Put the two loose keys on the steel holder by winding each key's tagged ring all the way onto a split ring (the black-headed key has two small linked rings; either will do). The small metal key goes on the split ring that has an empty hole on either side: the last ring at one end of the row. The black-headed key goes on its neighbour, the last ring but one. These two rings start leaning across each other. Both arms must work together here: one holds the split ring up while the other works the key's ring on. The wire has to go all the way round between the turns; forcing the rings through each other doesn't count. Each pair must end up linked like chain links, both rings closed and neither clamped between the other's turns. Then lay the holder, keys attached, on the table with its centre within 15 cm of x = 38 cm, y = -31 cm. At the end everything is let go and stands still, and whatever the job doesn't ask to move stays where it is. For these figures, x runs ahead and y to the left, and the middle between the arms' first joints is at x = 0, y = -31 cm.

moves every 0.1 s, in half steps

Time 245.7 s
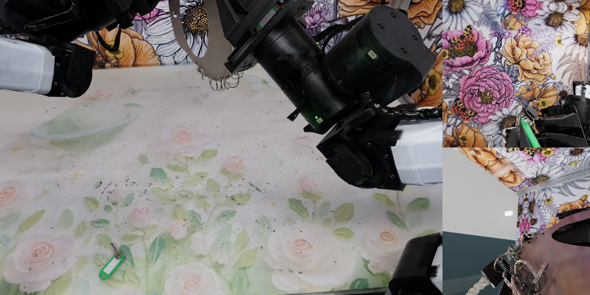C545 R498524351435451559441581502010 L491521355592461496495499400002

R478508497499480442500
R478512497497480440500
R480512493497480442500
R482514491497480442500
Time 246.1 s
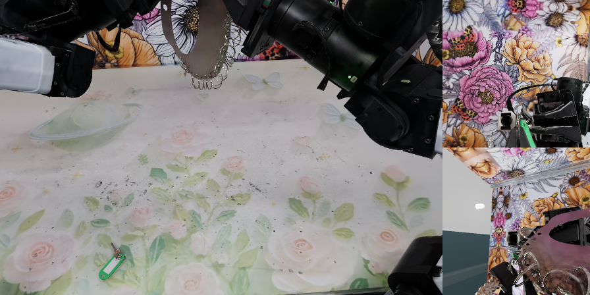C545 R496522352421470553464593499010 L491521355592461496495499400002

R486512491497480442500
R491510489497480444500
R493508488499482444500
R493508488499482446500
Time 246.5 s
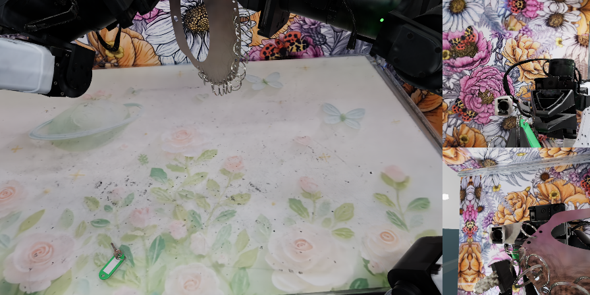C545 R495521351412493547490599496010 L491521355592461496495499400002

R495510490501482444500
R496508492501482446500
R499510490501484446500
R499514490499484444500
